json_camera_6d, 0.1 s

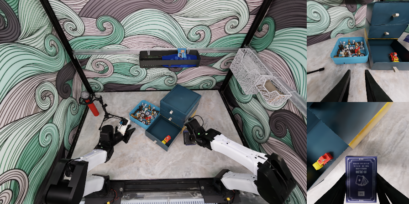R 221 218 845, -4 21 98, 100 -5 5, 59. L -134 161 858, 59 -34 73, 78 47 -42, 32. Camera 871, -1 -65 -76
{"right": {"position": [0.221, 0.218, 0.845], "rotation": [-0.055, -0.976, 0.211, 0.998, -0.045, 0.051], "gripper": 0.059}, "left": {"position": [-0.134, 0.161, 0.858], "rotation": [0.201, -0.815, -0.543, 0.779, 0.469, -0.416], "gripper": 0.032}}

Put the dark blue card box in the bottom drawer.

{"right": {"position": [0.196, 0.223, 0.826], "rotation": [-0.187, -0.962, 0.199, 0.979, -0.165, 0.123], "gripper": 0.056}, "left": {"position": [-0.134, 0.161, 0.858], "rotation": [0.201, -0.815, -0.544, 0.779, 0.470, -0.416], "gripper": 0.032}}
